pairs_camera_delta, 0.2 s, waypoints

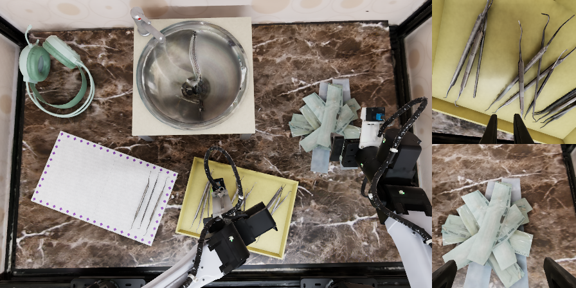R 345 -20 775, 0 -52 85, 100 -3 -2, 94. L 25 199 796, 1 4 100, 98 -19 0, 16. Camera 885, -2 -13 -99

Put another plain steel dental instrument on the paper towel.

R: position x=+0 y=+0 z=+0 rotation rx=+0.3 ry=+0.1 rz=+0.1 | L: position x=+19 y=+6 z=-5 rotation rx=-0.1 ry=-1.8 rz=-4.9 grip=-1
